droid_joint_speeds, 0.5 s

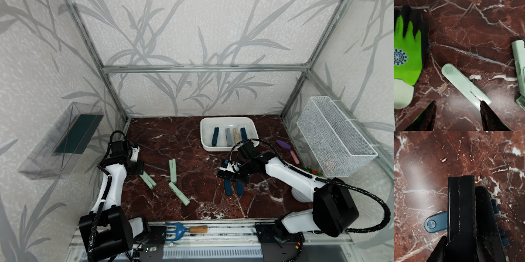R joints 28 82 52 -42 -18 -43, 236 -118 90, 10 42 -90, 96 -27 -1, 30. L joints 16 70 51 -47 7 15, 271 361 124, 41 0 -91, 0 -100 0, 54. Camera -121 61 882, 64 0 -77, -1 -100 -1

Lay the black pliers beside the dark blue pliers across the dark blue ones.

[-0.10, 0.02, -0.14, 0.04, -0.08, -0.28, 0.71, 0.00, 0.00, 0.00, 0.00, 0.00, 0.00, 0.43]
